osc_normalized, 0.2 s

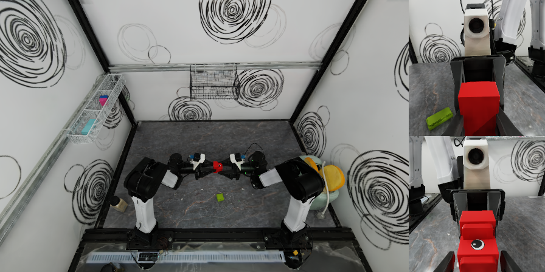R 283 -20 147, 1 100 -1, 100 -1 -1, 48. L 283 15 154, -1 -100 2, -100 1 -1, 31. Camera -125 55 885, 64 0 -77, -1 -100 -1

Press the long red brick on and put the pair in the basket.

[0.000, 0.000, 0.000, 0.000, 0.000, 0.000, -0.08, -0.006, -0.009, 0.000, 0.000, 0.000, 0.000, 1.00]
